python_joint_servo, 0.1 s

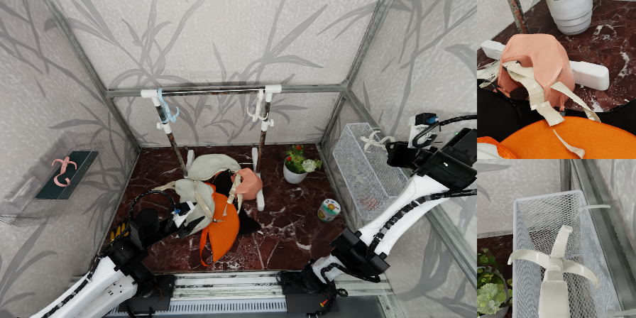R joints -55 90 123 -71 -42 -25, 293 -528 455, 89 -9 -45, -12 -99 -4, 12. L joints -37 35 27 -9 14 16, 200 103 230, 60 -74 -30, -80 -56 -21, 54. Camera -116 -52 897, 65 0 -76, -2 -100 -1
right.servo_j([-0.958, 1.577, 2.148, -1.242, -0.735, -0.439])
right.gripper.move(0.012)
left.servo_j([-0.644, 0.616, 0.464, -0.164, 0.242, 0.288])
left.gripper.move(0.054)

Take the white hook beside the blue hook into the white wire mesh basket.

right.servo_j([-0.879, 1.619, 2.131, -1.279, -0.596, -0.471])
right.gripper.move(0.000)
left.gripper.move(0.055)
